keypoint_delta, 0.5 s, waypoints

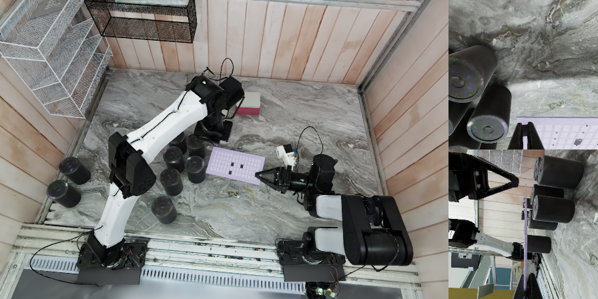R 116 742 330, -97 7 22, 9 99 12, 1. L -19 715 431, 6 100 4, 97 -4 -25, 5. Camera 871, 1 87 49, 100 -1 0

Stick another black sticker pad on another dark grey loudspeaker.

R500503500502509504501500502 L371518570482502485491500484
